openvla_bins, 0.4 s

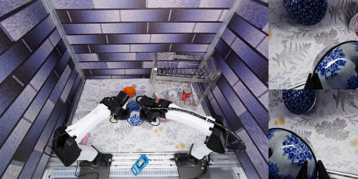R 60 191 769, -28 42 86, 95 26 19, 18. L -48 186 778, 33 48 82, 94 -14 -30, 4. Camera 884, -1 -64 -77

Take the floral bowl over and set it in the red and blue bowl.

132 130 129 128 129 129 0 128 128 128 129 128 127 98
